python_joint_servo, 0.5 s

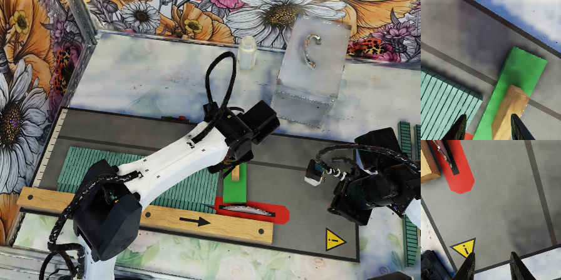R joints 15 67 53 -65 -12 -47, 197 -215 138, 12 25 -96, 89 -45 0, 37. L joints -47 114 95 -64 -15 -68, 307 31 118, 29 8 -95, 36 -93 3, 47. Camera -37 37 896, 45 3 -89, 3 -100 -2
right.servo_j([0.267, 1.170, 0.922, -1.139, -0.213, -0.827])
right.gripper.move(0.037)
left.servo_j([-0.824, 1.985, 1.667, -1.116, -0.265, -1.193])
left.gripper.move(0.047)

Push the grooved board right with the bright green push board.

left.servo_j([-0.895, 1.927, 1.588, -0.947, -0.324, -0.867])
left.gripper.move(0.048)
